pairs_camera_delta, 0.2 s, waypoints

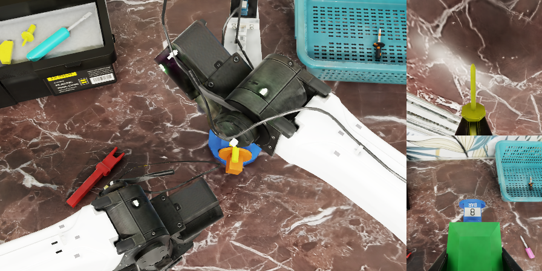R 53 -84 689, 11 -34 93, 99 7 -9, 50. L -69 189 765, 2 37 93, 79 -58 21, 9. Camera 857, -1 -41 -91

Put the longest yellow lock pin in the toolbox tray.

R: position x=+0 y=+0 z=+0 rotation rx=+0.4 ry=+0.1 rz=-0.1 grip=-42 | L: position x=-33 y=-53 z=-27 rotation rx=+4.3 ry=+1.5 rz=+8.2 grip=-9
